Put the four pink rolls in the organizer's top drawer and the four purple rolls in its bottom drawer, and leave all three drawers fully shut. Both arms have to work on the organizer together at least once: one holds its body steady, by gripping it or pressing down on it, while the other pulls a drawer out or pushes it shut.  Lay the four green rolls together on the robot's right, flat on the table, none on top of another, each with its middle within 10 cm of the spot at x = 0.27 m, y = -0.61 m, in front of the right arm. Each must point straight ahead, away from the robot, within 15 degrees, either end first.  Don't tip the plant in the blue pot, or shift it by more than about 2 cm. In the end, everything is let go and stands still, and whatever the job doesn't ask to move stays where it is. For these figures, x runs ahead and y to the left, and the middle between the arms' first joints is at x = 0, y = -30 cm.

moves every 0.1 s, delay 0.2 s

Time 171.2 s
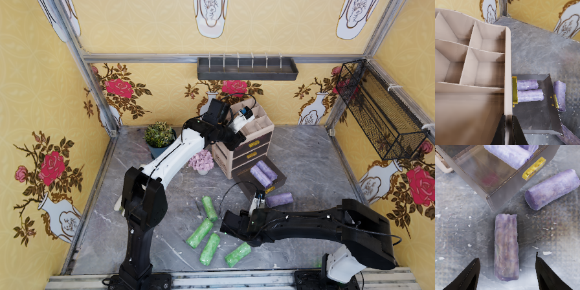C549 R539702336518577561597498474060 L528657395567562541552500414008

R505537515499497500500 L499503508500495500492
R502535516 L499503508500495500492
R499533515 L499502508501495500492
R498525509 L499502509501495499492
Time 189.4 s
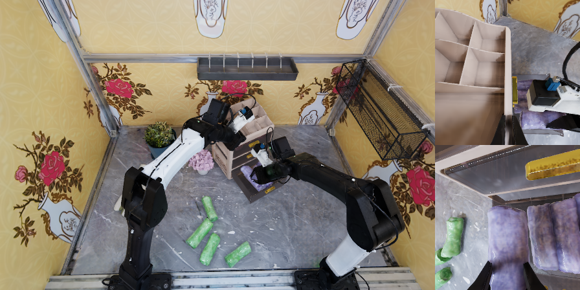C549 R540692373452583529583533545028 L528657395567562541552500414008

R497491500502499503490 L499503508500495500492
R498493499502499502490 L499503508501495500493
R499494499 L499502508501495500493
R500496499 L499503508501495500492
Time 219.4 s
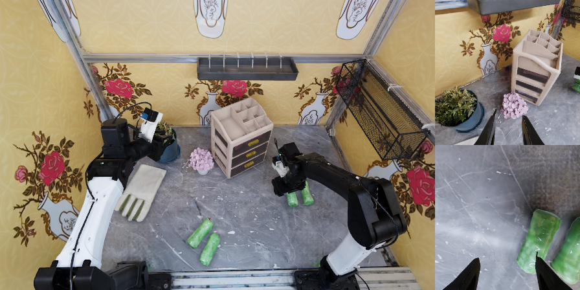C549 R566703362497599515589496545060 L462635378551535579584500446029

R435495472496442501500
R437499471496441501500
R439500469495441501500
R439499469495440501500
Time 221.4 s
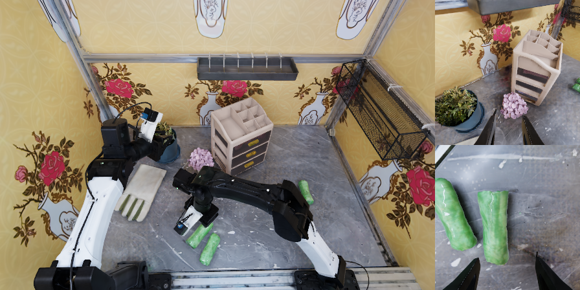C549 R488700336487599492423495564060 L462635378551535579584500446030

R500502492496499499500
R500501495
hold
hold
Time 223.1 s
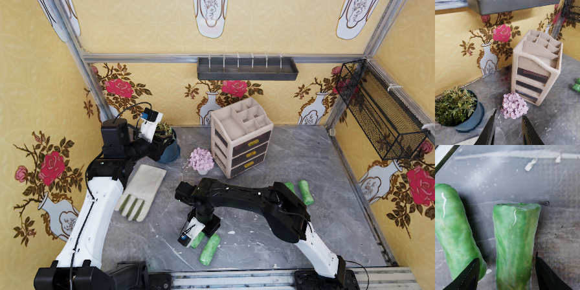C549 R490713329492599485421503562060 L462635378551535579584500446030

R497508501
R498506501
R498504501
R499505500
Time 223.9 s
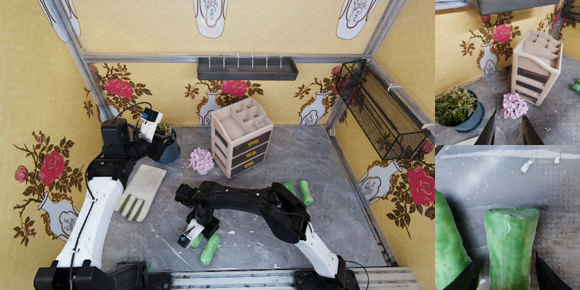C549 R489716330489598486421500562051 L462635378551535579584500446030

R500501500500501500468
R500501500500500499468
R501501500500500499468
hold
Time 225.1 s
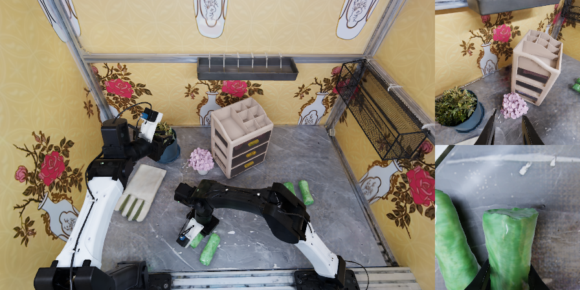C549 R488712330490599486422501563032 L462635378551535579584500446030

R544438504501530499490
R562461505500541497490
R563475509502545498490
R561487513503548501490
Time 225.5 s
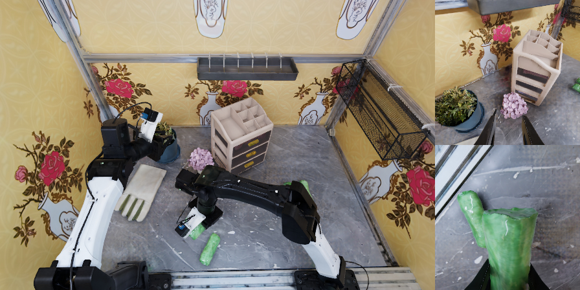C549 R495693329489599487432502573032 L462635378551535579584500446030

R558492515505549503490
R561494518506552505490
R563494520508553506490
R567496520508555506490
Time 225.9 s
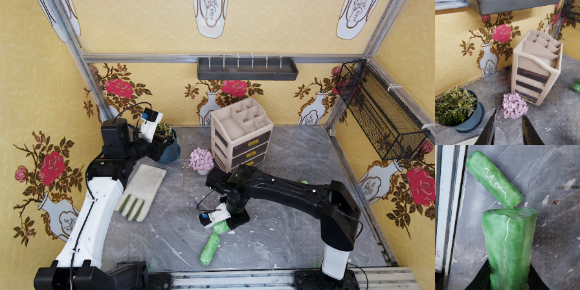C549 R519692329492599490472507596032 L462635378551535579584500446030

R570498520508556506490
R575500520508558505490
R580502520508559504490
R579502519508557502490
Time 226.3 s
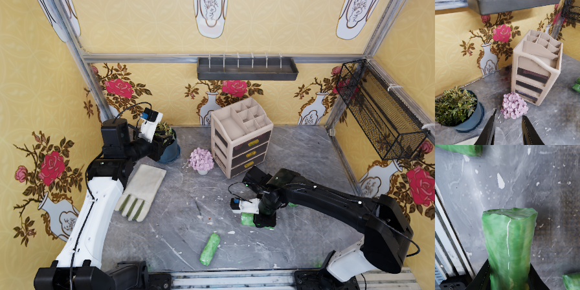C549 R545694331490599499527504596032 L462635378551535579584500446030

R577503517507555502490
R574504516507552501490
R575505514506550500490
R572505514507546499490
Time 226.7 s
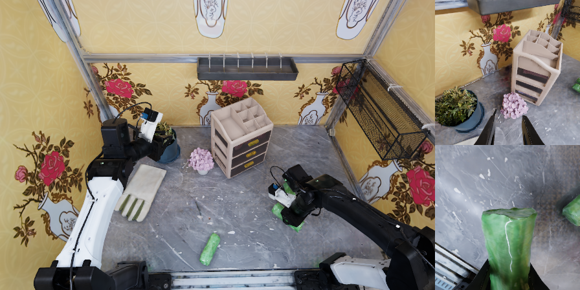C549 R575696333492599508582502557032 L462635378551535579584500446030

R570504514507544499490
R551512512507531498490
R535519511507521498490
R517529510506509498490
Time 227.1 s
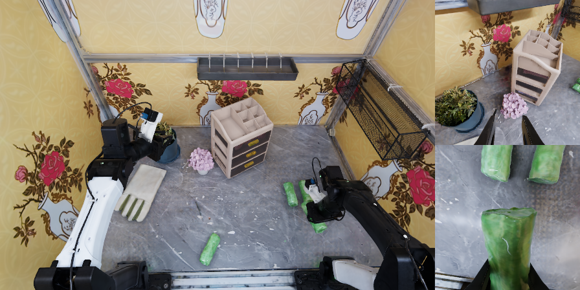C549 R594699334497599510599502514032 L462635378551535579584500446030

R510533511506505498490
R508530513508503498490
R507525515509502497490
R507513517510501497490
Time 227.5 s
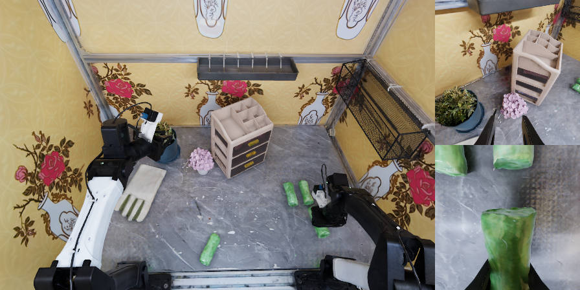C549 R599709333498600508600502503032 L462635378551535579584500446030

R507504517510501497490
R506499516509501498490
R506499511507501498490
R505499508505501498490
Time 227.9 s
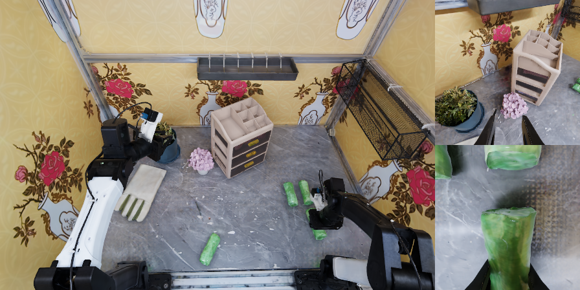C549 R599715334498599511600501503031 L462635378551535579584500446030

R505499507505501498490
R505499506504501498519
R505499506504501498519
R505498505504501498516
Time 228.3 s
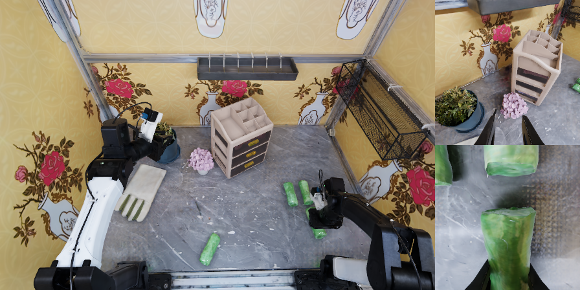C549 R599715335499599512600501503032 L462635378551535579584500446030

R504498504503501499500
R502498502
R501498502
R500482499
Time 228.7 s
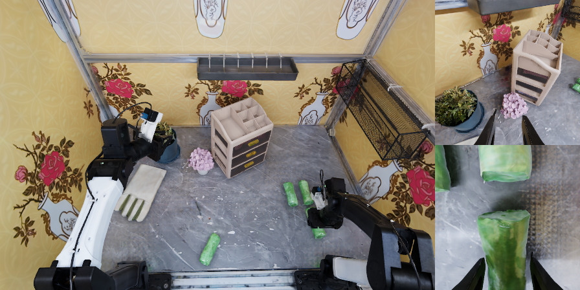C549 R600715336499599515600500502049 L462635378551535579584500446030

R500465497
R486457493499502500512
R472457490498504500512
R456475481493506501507
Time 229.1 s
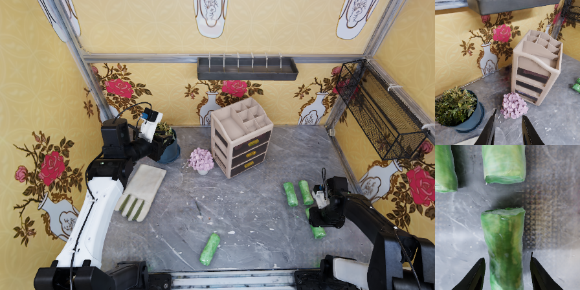C549 R600710337500598518600500501051 L462635378551535579584500446030

R451490476490510502500
R451497477490514501500
R452497481493516501500
R449495485494518500500
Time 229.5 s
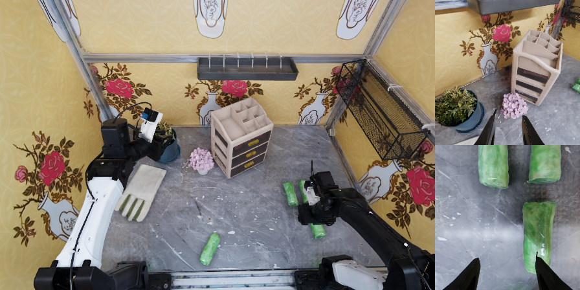C549 R586702334499599516600500503060 L462635378551535579584500446030

R447495487495519500500
R441495487497521499500
R439495487499522498500
R435495486501523497500
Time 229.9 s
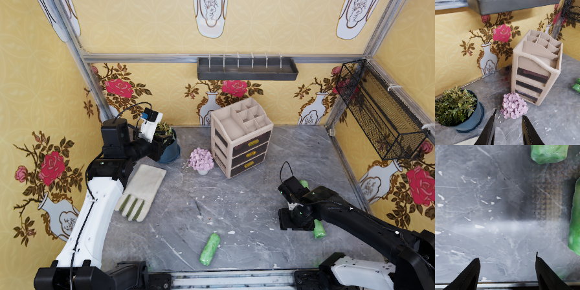C549 R567702327500600509600501496060 L462635378551535579584500446030

R433495487502523497500
R433496488502523497500
R434497488502522497500
R436497487503520497500
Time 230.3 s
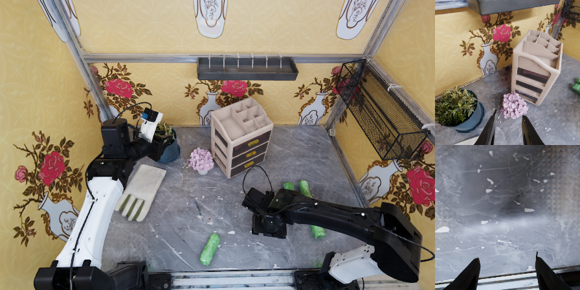C549 R540701321502600509598500482060 L462635378551535579584500446030

R436498485504517496500
R439498484504515496500
R441499485504514495500
R452500487504513494500
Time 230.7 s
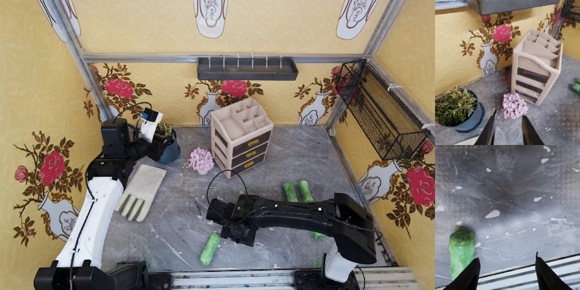C549 R518701317502599510595501470060 L462635378551535579584500446030

R460500488504511493500
R479501491503508493500
R491502494503506492500
R504502497502504492500
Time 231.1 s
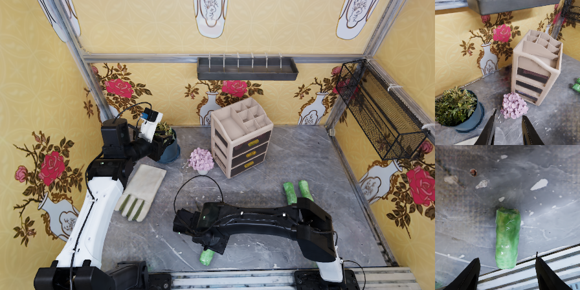C549 R497700313501599512592504461060 L462635378551535579584500446030

R507503499502503492500
R509503498501502493500
R508504498501501494500
R506504499501500494500
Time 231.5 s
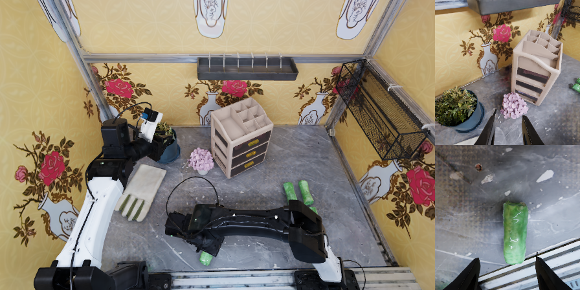C549 R495700312503599513590503457060 L462635378551535579584500446030

R506504499501500494500
R505503499501500495500
R504502499501500497500
R503500499
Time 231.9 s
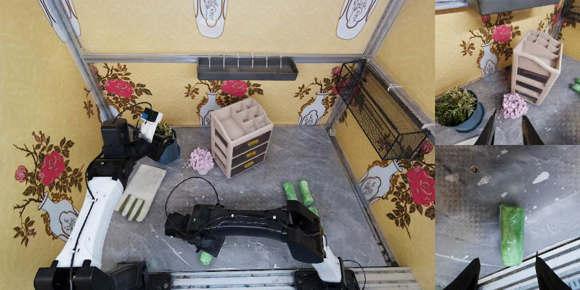C549 R496701312506599513590500456060 L462635378551535579584500446030

hold
hold
hold
hold
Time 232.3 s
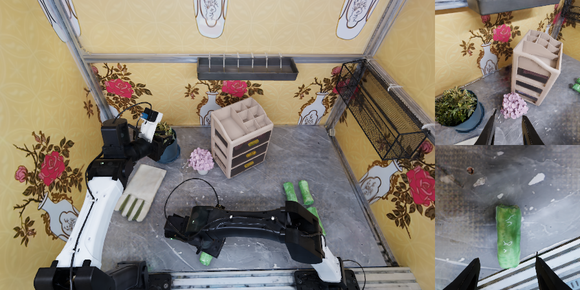C549 R497701312509599514590498456060 L462635378551535579584500446030

R500511501
R501523501
R502533502
R501538503
R497534505
R495530505
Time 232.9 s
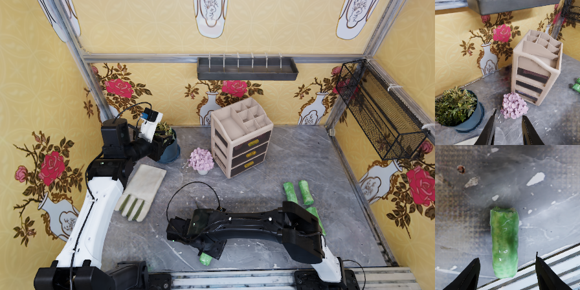C549 R498707311510599514590497456060 L462635378551535579584500446030

R495520505
R496513504
R497508503
R499507503
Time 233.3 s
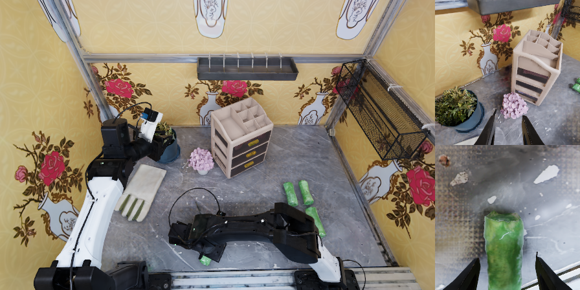C549 R498714312509599514590498456060 L462635378551535579584500446030

R501508502
R502508503
R502507502500500499460
R500504502500500499460
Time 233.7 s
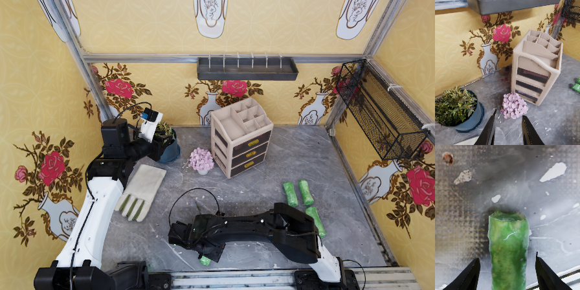C549 R497715312508599514590499456060 L462635378551535579584500446030

R500502502500500500460
R500501502500500500473
R500501502500500500474
R500501502500500500474
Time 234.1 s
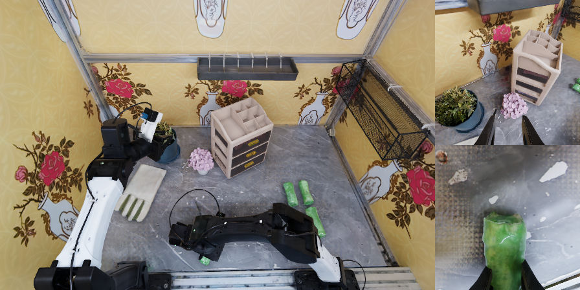C549 R497716312509599514590498456026 L462635378551535579584500446030

R500501502500500500474
hold
hold
hold
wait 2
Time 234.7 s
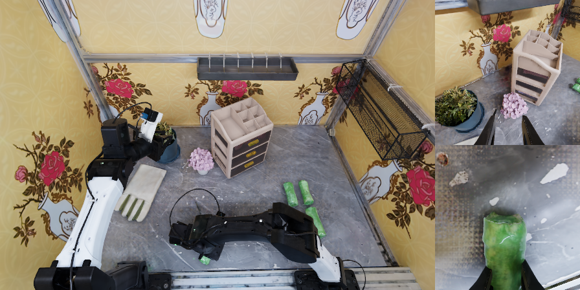C549 R497716312509599514590498456026 L462635378551535579584500446030

R499482498
R498463496
R512450499499497500490
R527443502499495501490
R551449507497492500490
R564457512497491501490
R571469514496489501490
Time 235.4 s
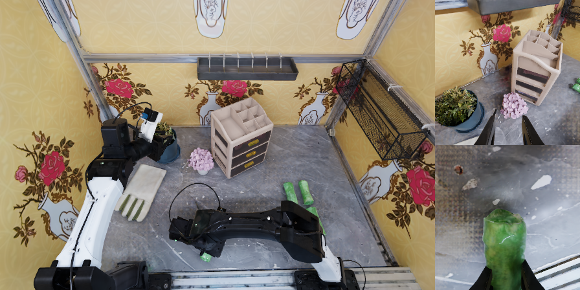C549 R500707313508599514591498459026 L462635378551535579584500446030

R570477513495487502490
R565482513496484504490
R562483513498482506490
R563486514499480506490
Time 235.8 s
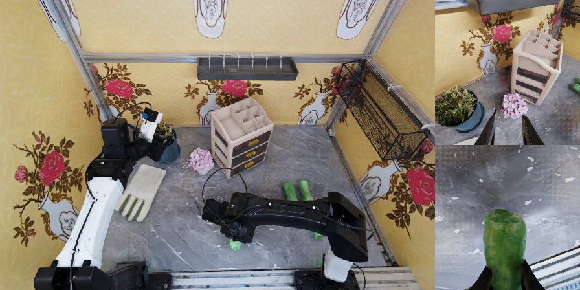C549 R529698321510599511594494466026 L462635378551535579584500446030

R565489516500479506490
R566494517501479506490
R565497517501478505490
R559500516502479504490
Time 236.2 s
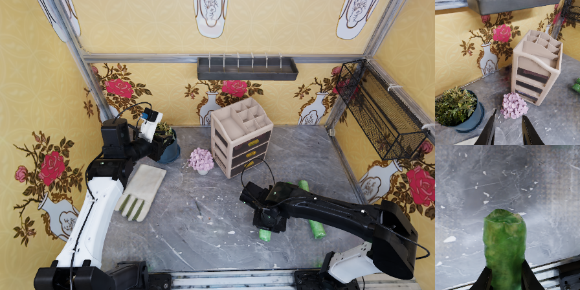C549 R551696327507599511597496476026 L462635378551535579584500446030

R554502516503479504490
R547503516504479504490
R544503516505480504490
R526510514505482504490
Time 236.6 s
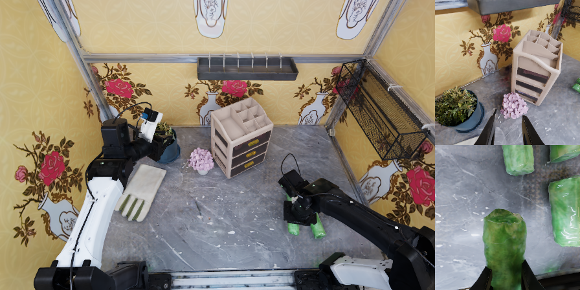C549 R578698332507599511599495485026 L462635378551535579584500446030

R512518511505484504490
R497526509505486505490
R492531509506491505490
R491528511507494505490
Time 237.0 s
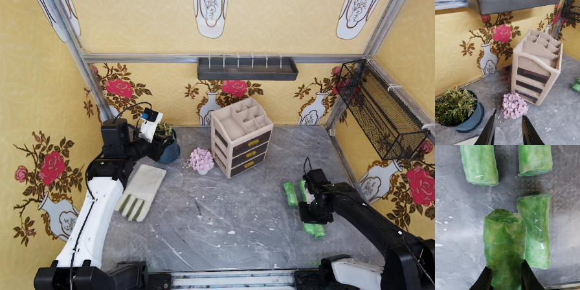C549 R588703334506599511600494495026 L462635378551535579584500446030

R490524513508496505490
R489511516508498506490
R489503516508498506490
R490498514507499506490
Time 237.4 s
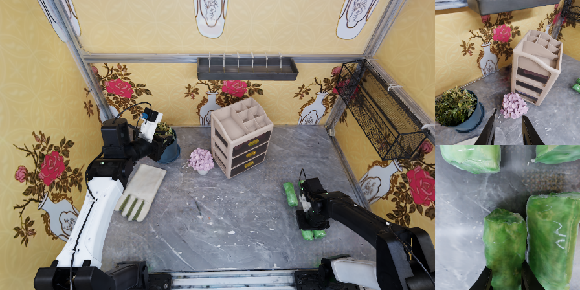C549 R589715333506599510600494501026 L462635378551535579584500446030

R491498509505499505490
R491498505504499505490
R492498504503499505490
R492498504503499505524
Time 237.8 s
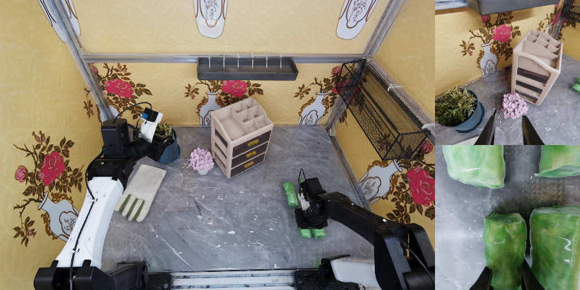C549 R588715335505599513600495501026 L462635378551535579584500446030

R492498504503499505524
R493498503503499504521
R495497502502499503500
R497497502
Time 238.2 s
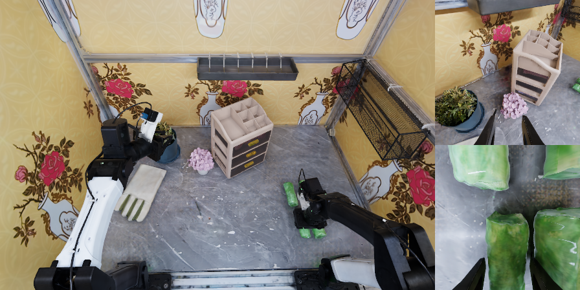C549 R587715336503599514600497501048 L462635378551535579584500446030

R498498502
R499481500
R500464498
R514443498501500499512
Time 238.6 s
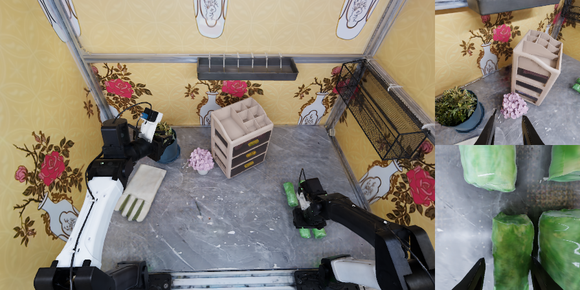C549 R586715336500599515600499502049 L462635378551535579584500446030

R527431497500500499512
R541437491496500498507
R545447486492498499500
R535465483491495499500
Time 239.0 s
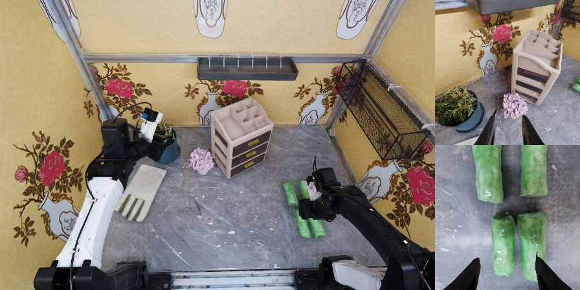C549 R591697340500597523600500498060 L462635378551535579584500446030

R523476484491493500500
R507489486492492501500
R500495490494494502500
R498498494496496501500
